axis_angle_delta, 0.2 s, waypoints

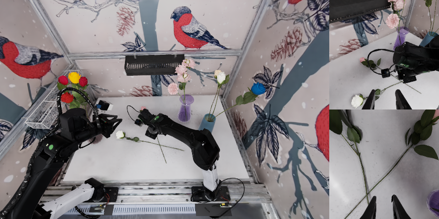R 323 16 128, 38 16 -91, 87 -41 29, 26. L 248 154 368, 72 -54 -43, -60 -80 -1, 30. Camera -120 -74 871, 64 1 -77, -1 -100 -2

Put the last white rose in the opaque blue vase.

right position: -1.8 3.0 -2.4; rotation: -0.04 0.84 0.54 19.7; gripper: 2.6
left position: 0.0 0.0 0.0; rotation: -0.01 0.79 0.61 0.1
